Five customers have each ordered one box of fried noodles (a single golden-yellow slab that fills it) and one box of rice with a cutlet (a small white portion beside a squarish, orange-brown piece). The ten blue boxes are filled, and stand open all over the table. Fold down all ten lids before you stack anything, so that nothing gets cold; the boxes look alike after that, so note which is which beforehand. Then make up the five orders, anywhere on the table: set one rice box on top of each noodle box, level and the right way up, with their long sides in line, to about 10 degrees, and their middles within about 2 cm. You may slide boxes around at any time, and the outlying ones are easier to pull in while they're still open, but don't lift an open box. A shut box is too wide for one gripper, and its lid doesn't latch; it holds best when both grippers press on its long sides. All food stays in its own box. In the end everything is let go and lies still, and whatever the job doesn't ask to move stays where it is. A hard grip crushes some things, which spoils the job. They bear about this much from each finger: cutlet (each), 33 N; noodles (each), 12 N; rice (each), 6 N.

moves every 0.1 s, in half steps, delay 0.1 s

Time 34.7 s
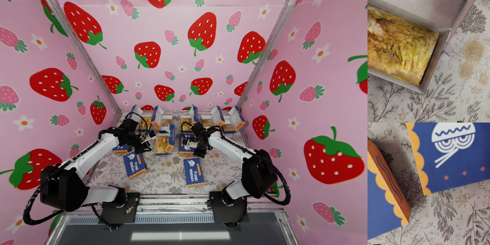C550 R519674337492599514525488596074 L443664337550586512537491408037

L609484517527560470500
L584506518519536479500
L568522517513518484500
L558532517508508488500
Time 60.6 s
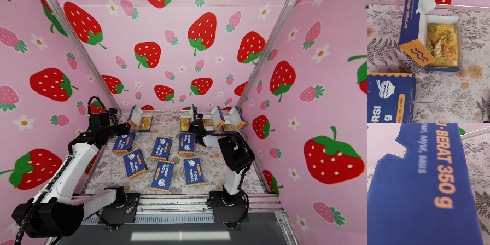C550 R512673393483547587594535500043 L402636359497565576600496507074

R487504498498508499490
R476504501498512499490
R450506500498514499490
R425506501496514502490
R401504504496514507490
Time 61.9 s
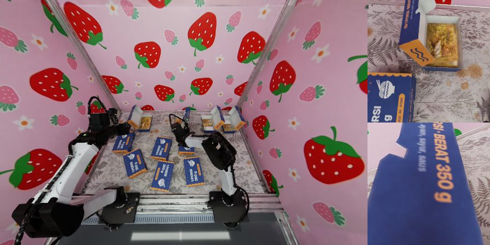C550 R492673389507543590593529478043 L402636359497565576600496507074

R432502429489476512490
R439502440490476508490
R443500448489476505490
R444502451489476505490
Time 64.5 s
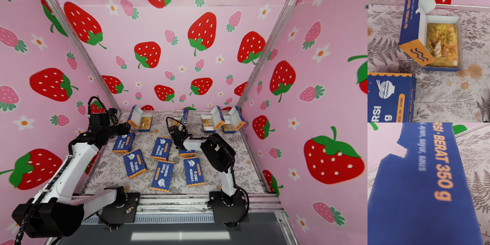C550 R489673385506542591593530480043 L402636359497565576600496507074

R431498445498480511490
R434498444498478511490
R438498452496478509490
R441498456494478508490
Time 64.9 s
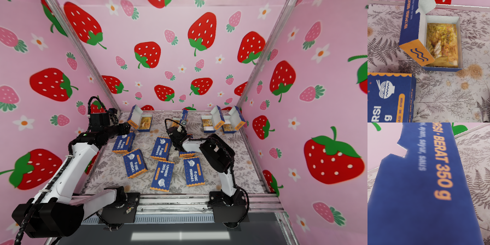C550 R487673383507540591593531480043 L402636359497565576600496507074

R441498459493476507490
R442498457493476507490
R439498457493476507490
R439498457493476507490
R441498459493476507490
R441498459493476507490
R441498459493476507490
R439498457493476507490
R439498457493476507490
R441498459493476507490
R441498459493476507490
R500500500500500500490
hold
R497500498
R493500496
R472498503500488500490
R451496508498480499490
R426494511498472499490
R405492513499466502490
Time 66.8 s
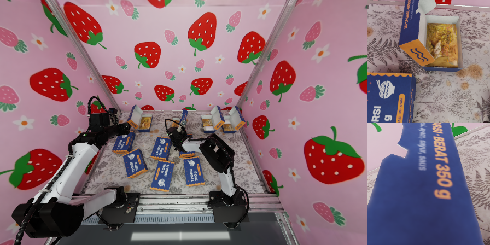C550 R487673384507540592594529480043 L402636359497565576600496507074

R396490512500464507490
R390490506500462514490
R400490491499466519490
R411490479498470521490
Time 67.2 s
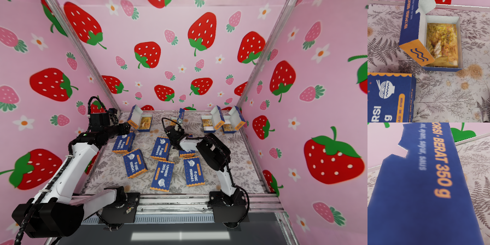C550 R483673387506539592596522484043 L402636359497565576600496507074

R421490464497472522490
R427490451499474523490
R438494445497478522490
R450496438498480521490
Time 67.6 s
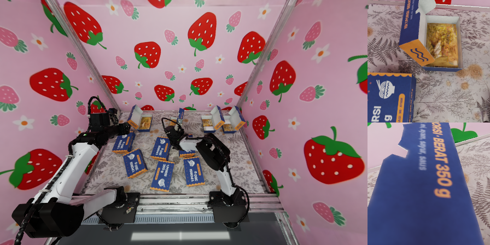C550 R483673386506538592596524484043 L402636359497565576600496507074

R458498441494482516490
R467500449495484511490
R469500460493484507490
R469500467492484504490
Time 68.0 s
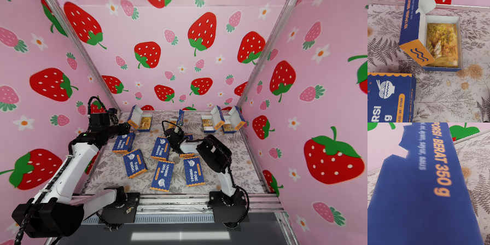C550 R482673382503536593594530485043 L402636359497565576600496507074

R468500469493484503490
R468500469492484502490
R468500469492484502490
R468500469492484502490
R468500472492484502490
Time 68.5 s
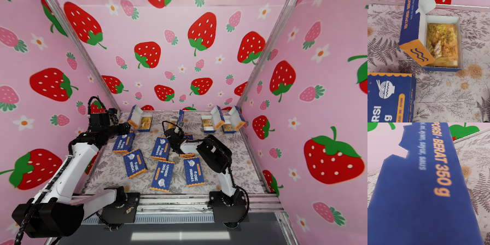C550 R482673382503537593594531485043 L402636359497565576600496507074

R471500478493486503490
R476500486495488504490
R478500490495488504490
R479500491497490505490
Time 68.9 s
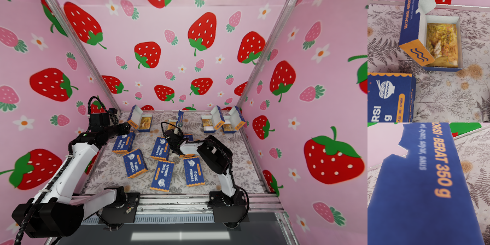C550 R481673379502538592594530486043 L402636359497565576600496507074

R483500493498490503490
R483500496498492503490
R485500497499494504490
R488498499
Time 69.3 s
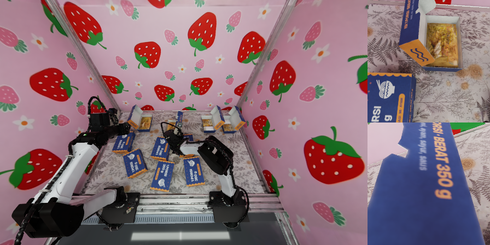C550 R480673379500540592595530488043 L402636359497565576600496507074

R488498499
R488498499
R488498499
R490498501
R490498501
R493498503
R496498502
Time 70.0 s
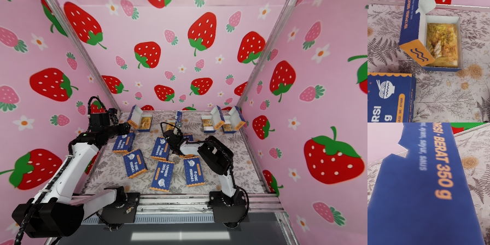C550 R479673378498540592595530489043 L402636359497565576600496507074

R498498503
R501498506
R502498504
R504498505
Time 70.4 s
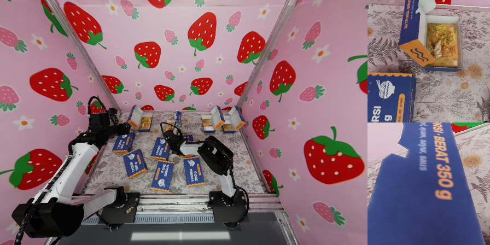C550 R478673378496540592595530490043 L402636359497565576600496507074

R502498504
R504498505
R502498504
R502498504
R502498504
R502498504502502501533
R502498504502502501533
R518496498502508497521
R554494505503522488500
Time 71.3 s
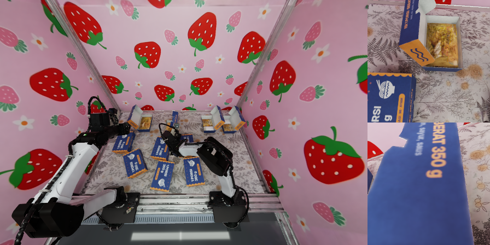C550 R470673374484542589593537500074 L402636359497565576600496507074

R571488487500522478500
R578482465498518470500
R588468458486502452500
R591454460477488437500
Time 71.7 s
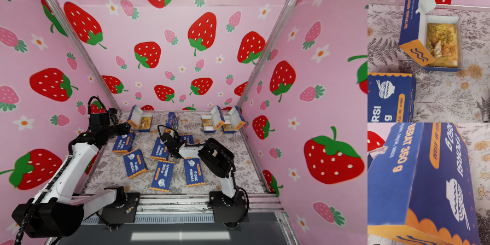C550 R470673369481545587594535502074 L402636359497565576600496507074

R600438483464472424500
R604432499457460414500
R618434521451452415500
R633448524447444417500
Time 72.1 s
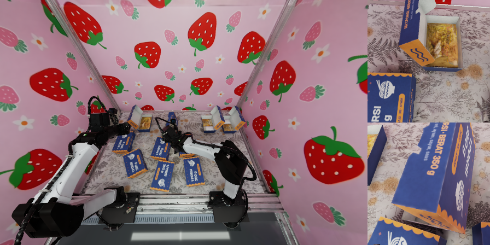C550 R472659366474561574596517520074 L402636359497565576600496507074

R650482535442442428500
R658508545438440437500
R642558554446450447500
R627592548452458456500
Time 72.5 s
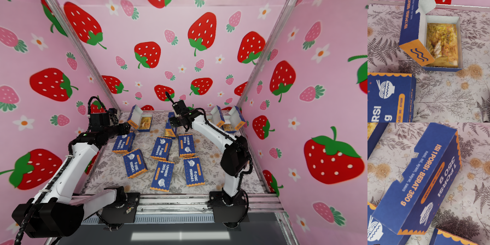C550 R484645379468578553589507544074 L402636359497565576600496507074

R597618521467474463500
R571616509481486471500
R545598497489494473500
R531582501493498474500
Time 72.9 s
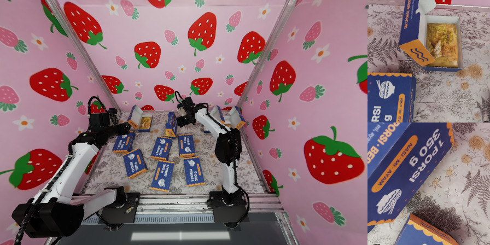C550 R492659383467588534582509556074 L402636359497565576600496507074

R498556511498498474500
R473544511496496473500
R451538520501494474500
R444540523502494475500
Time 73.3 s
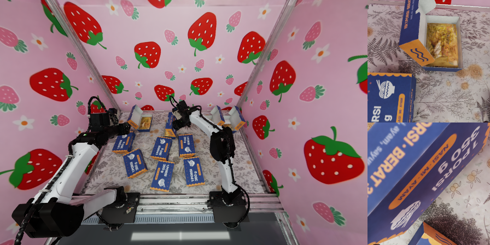C550 R481666383465589530578510562074 L402636359497565576600496507074

R463556519502496472500
R481570521501498469500
R521564504500490460500
R549548494505480453500
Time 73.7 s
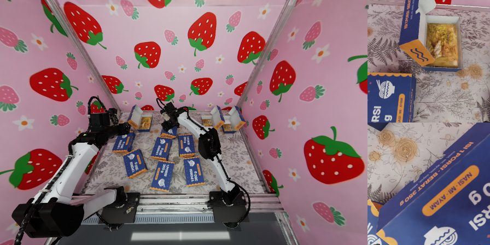C550 R462671383461588527570509571074 L402636359497565576600496507074

R579538464509458439500
R593532447513440430500
R603538424510426423500
R608524413512418424500
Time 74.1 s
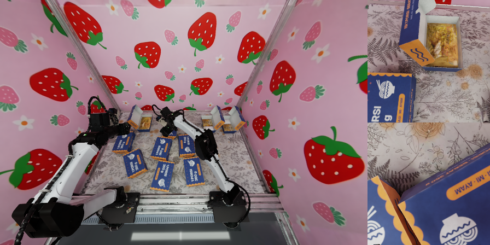C550 R462679375470593519552500585074 L402636359497565576600496507074

R606510419513420430500
R605504428513422434500
R595498455512442446500
R590500473509462453500
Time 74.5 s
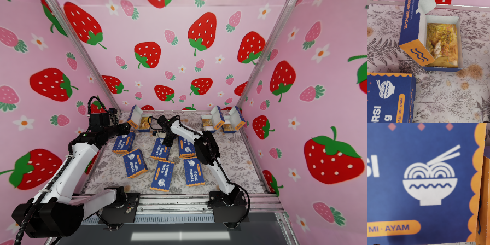C550 R466683358484598510512492599074 L402636359497565576600496507074

R585494499508480462500
R583488512509492468500
R579484519510498471500
R579484519510500471500
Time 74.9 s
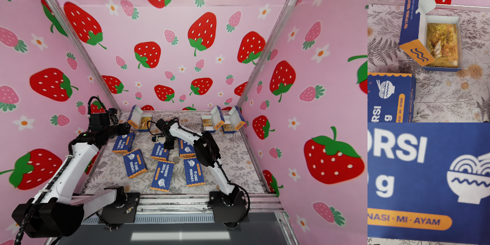C550 R467685354488599509498491600074 L402636359497565576600496507074

R577484518510502471500
R577484518510502471500
R568486514508502474500
R557490516507502478500
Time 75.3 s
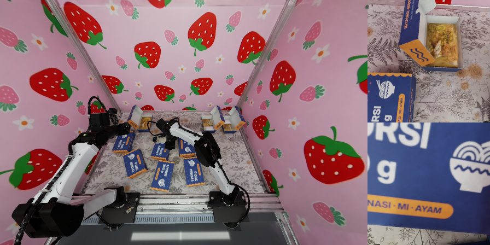C550 R470683354492599510496490599074 L402636359497565576600496507074

R543498514507502483500
R528504509506502487500
R512504503503500492500
hold
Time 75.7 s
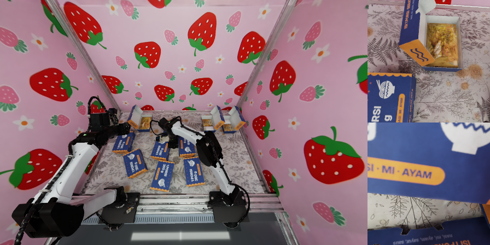C550 R476683355499599512496488599074 L402636359497565576600496507074

R496498502
R492498502
R492498502
R492498502
R493498503
R495498504
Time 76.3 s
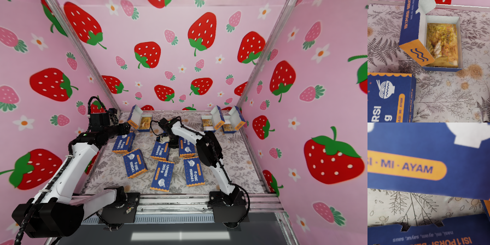C550 R477683355500599513496487599074 L402636359497565576600496507074

R495500504
hold
hold
R501506498
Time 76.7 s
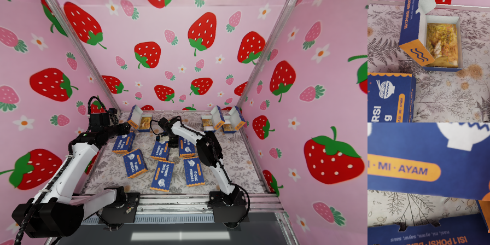C550 R476682356499599514496486599074 L402636359497565576600496507074

R501506498
R501506498
R501514503502502501494 L505506496498508503521
R499522509505502503494 L511512495493514507521
R503544507 L517526492487526516511
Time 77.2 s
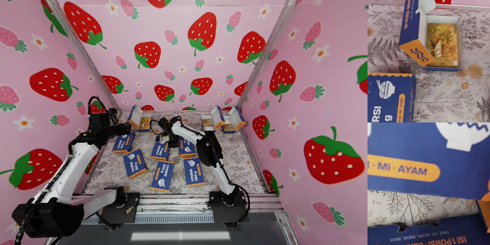C550 R476682356499599514496486599071 L402636359497565576600497506089

R506562506 L525538491478538522500
R513562506 L534550489475548524500
R519556508503500499500 L539552488472552524500
R534538510502504497500 L540548486475556524500
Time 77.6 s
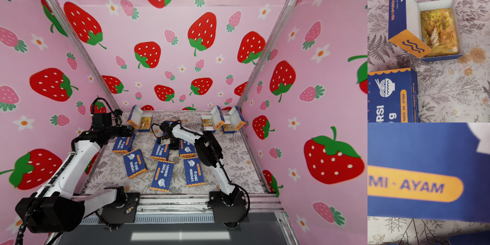C550 R478691355500599513496487599069 L403642359501572570599507492094

R543520512502506494500 L545542487477558523500
R552512513501510491500 L546542485478560522500
R554506512501512491500 L546544485478560519500
R573502517502516489500 L546544485479562517500
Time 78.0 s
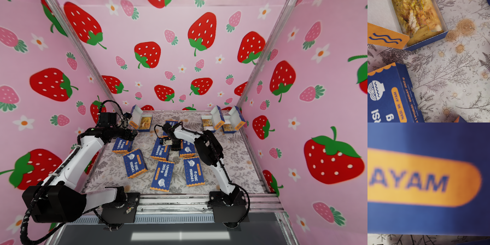C550 R481695356501599513498487599069 L408649358509580560593515466094

R593502523502518489500 L547546483478562514500
R617502523502508487500 L548546482479564513500
R635504520502496487500 L548544482479564513500
R639506511499482483500 L548544482482564509500
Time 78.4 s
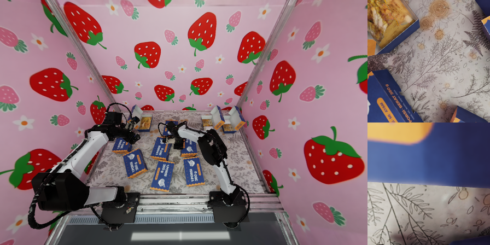C550 R487694359497599515502485599069 L413657357516586548579518441094

R635510503499474480500 L549544480481566507500
R610514496497478479500 L549546477481566504500
R589514492496484481500 L550546478481566504500
R561514488494490484500 L552546477483566501500
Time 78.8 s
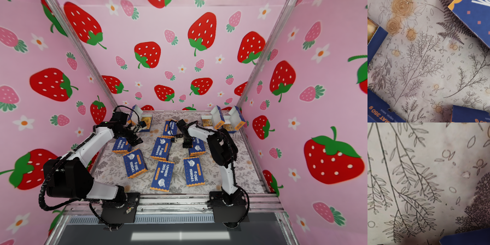C550 R500693361497599516494483598069 L418664357523591535557516420094

R543512483494496487500 L550544476482566498500
R523500477492498490500 L549544473482566495500
R508490469488498492500 L551544474483566493500
R505462470489508495500 L553546471482568491500
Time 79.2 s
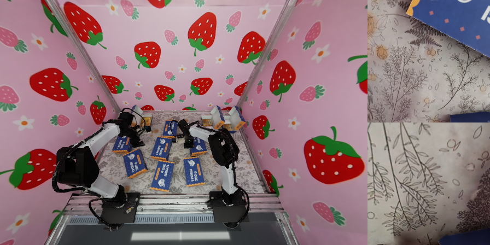C550 R501693361497599516491484598069 L423672357529593521531511406094

R502434472490520501500 L552546469483566489500
R508420484493546510500 L549544470483562486500
R512414489498568518500 L547540469483558486500
R519424493499582523500 L540530472483544486500
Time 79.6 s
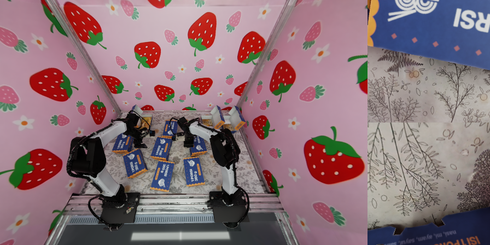C550 R502686359498599513502487599069 L429679357534594507502506400094

R523436494497588527500 L533522472483532489500
R523456498497570522500 L524510471485518490500
R516468498496550517500 L519502472487512491500
R506482494497528512500 L517498471487508491500
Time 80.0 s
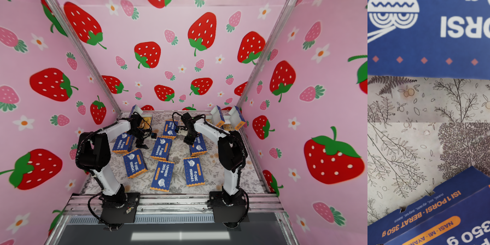C550 R506677359494599515539488591069 L431683357536593500488505401094

R500488493497516508500 L516498472486506493500
R499490494498508506500 L516498472486504493500
R499488494501506506500 L516500472486504493500
R499488497501504506500 L515502474487504494500
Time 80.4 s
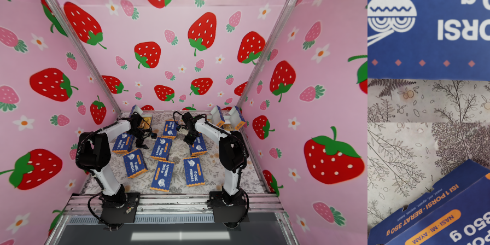C550 R506676359494599514546490588069 L432683356537593499487504401094

R499488497501504506500 L509502479489502495500
R499492497 L503500488492500497500
R499496497 L501500496
hold
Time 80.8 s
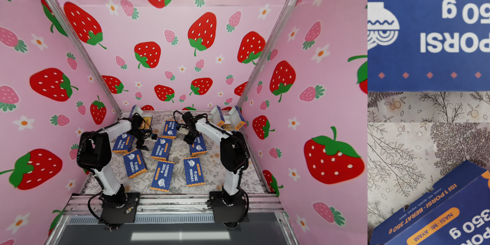C550 R506674359492599515548491587069 L433683353540592493486499401094

R502506497
R501506498
hold
hold
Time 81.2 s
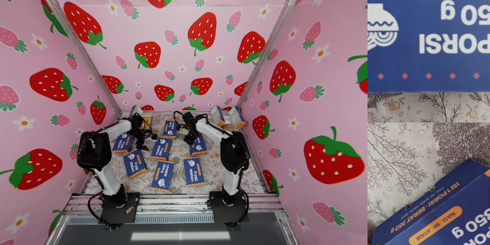C550 R506675358492599514548491587069 L434683353540591493486499401094

hold
R496502502499494504527 L500508507504500501500
R493502503501488510527 L501516513507500500500
R504506498499484516515 L503540514507500500500
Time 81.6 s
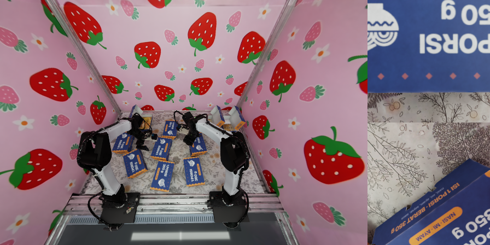C550 R506675358491599514548492587088 L434683353540591493486499401094

R516506491498480521500 L503562509
R533500483499480523500 L512568496500500500500
R542494480502480526500 L521560490497498501500
R548492479504482527500 L535534490499498497500
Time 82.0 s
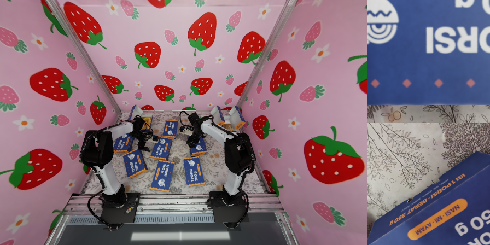C550 R512677356482598511545498590095 L434691354540591494485500401094

R548494479507484526500 L544516488498498496500
R547498481510484528500 L549506487497496493500
R544500481513484528500 L553504485497494491500
R542508484516486527500 L564502483497492491500
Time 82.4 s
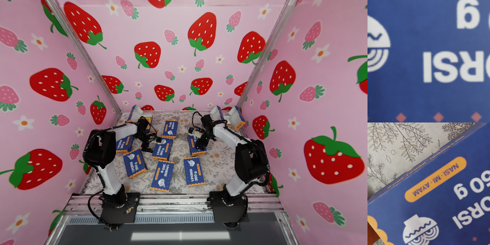C550 R523676352470595512543502590095 L440693353541591494485500401094

R535516490520486528500 L574500482498488492500
R534528489518486527500 L587498481500488493500
R531534489519488525500 L594494481503486492500
R523528491514490519500 L589490485503488492500
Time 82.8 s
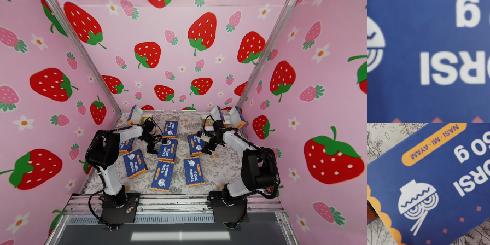C550 R532681348459590517543503590095 L451694350542590493487498401094

R514520493511492512500 L581486487504488493500
R499506502509492508500 L559484494504490493500
R493500503507492507500 L545484497506492494500
R491498503506492506500 L519486501506494499500
